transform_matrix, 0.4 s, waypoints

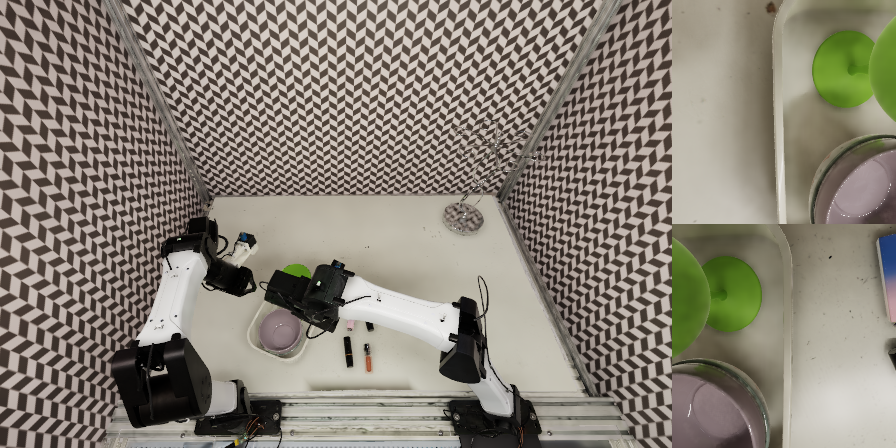R 197 115 170, 34 8 -94, -37 -91 -21, 25. L 268 297 163, 19 -31 -93, -38 -90 22, 25. Camera -110 59 876, 63 1 -77, 0 -100 -2
right matrix: 0.865 -0.366 0.343 0.197 -0.415 -0.906 0.082 0.115 0.281 -0.213 -0.936 0.170; gripper: 0.025
left matrix: 0.904 -0.384 0.186 0.268 -0.318 -0.897 -0.305 0.297 0.285 0.217 -0.934 0.163; gripper: 0.025

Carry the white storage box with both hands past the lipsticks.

done
